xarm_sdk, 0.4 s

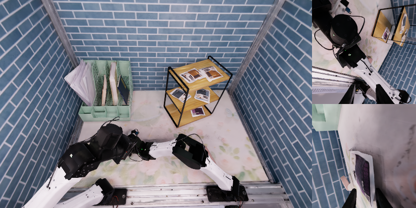R 265 280 22, 34 81 -48, -18 -44 -88, 29. L 145 158 288, 50 -50 -71, 50 -51 70, 29. Camera -141 80 898, 64 -4 -77, -3 -100 2
right.set_servo_cartesian([264.7, 279.5, 22.5, -118.5, 0.0, -22.7])
right.set_gripper_position(273)
left.set_servo_cartesian([145.4, 157.8, 288.5, 135.3, -0.1, 44.8])
left.set_gripper_position(280)

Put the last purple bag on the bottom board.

right.set_servo_cartesian([269.0, 289.9, 38.8, -118.0, 0.1, -22.8])
right.set_gripper_position(0)
left.set_servo_cartesian([145.6, 157.9, 288.6, 135.2, -0.2, 44.9])
left.set_gripper_position(287)
